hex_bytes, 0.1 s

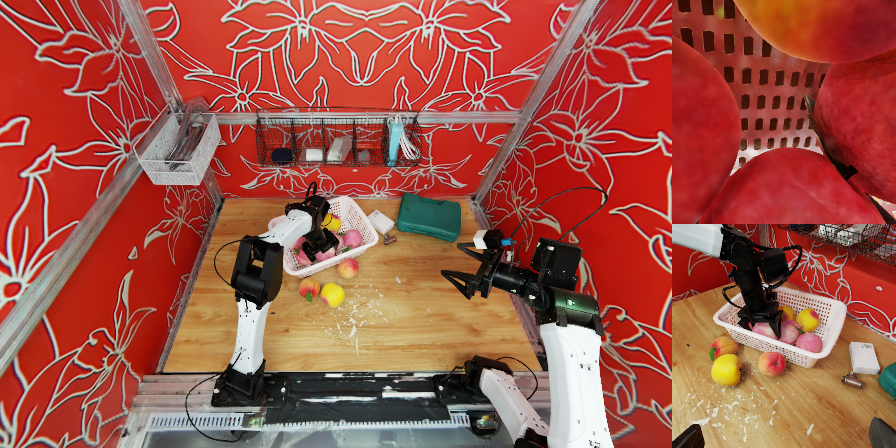R 281 542 348, -74 31 59, 62 0 78, 88. L -36 807 543, 25 97 8, 80 -25 54, 71. Camera 869, 0 76 65, 100 0 0

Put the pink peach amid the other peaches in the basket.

8008008008008008001C87FA7FB806800800800B00
